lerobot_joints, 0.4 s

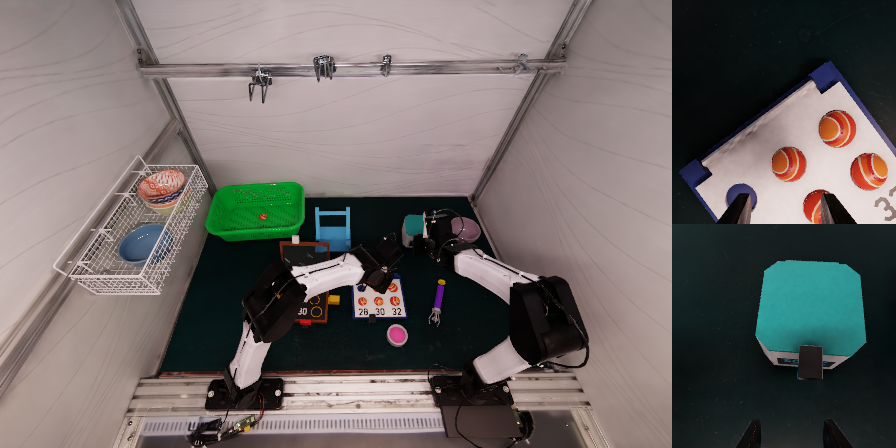R joints 14 90 55 -10 11 11, 418 -238 133, 71 -2 -70, -4 -100 -1, 37. L joints -54 118 90 -37 -8 -16, 302 -77 88, 35 -26 -90, -60 -80 0, 39. Camera -129 57 874, 65 0 -76, -1 -100 -1
{"right_j1.pos": 13.7, "right_j2.pos": 89.7, "right_j3.pos": 54.6, "right_j4.pos": -10.0, "right_j5.pos": 10.8, "right_j6.pos": 11.4, "right_grip.pos": 39, "left_j1.pos": -54.5, "left_j2.pos": 117.5, "left_j3.pos": 89.7, "left_j4.pos": -37.4, "left_j5.pos": -7.8, "left_j6.pos": -15.7, "left_grip.pos": 42}

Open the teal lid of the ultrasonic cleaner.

{"right_j1.pos": 12.6, "right_j2.pos": 93.3, "right_j3.pos": 53.1, "right_j4.pos": -3.2, "right_j5.pos": 12.3, "right_j6.pos": 12.9, "right_grip.pos": 40, "left_j1.pos": -54.5, "left_j2.pos": 117.4, "left_j3.pos": 89.7, "left_j4.pos": -37.4, "left_j5.pos": -7.8, "left_j6.pos": -15.8, "left_grip.pos": 42}
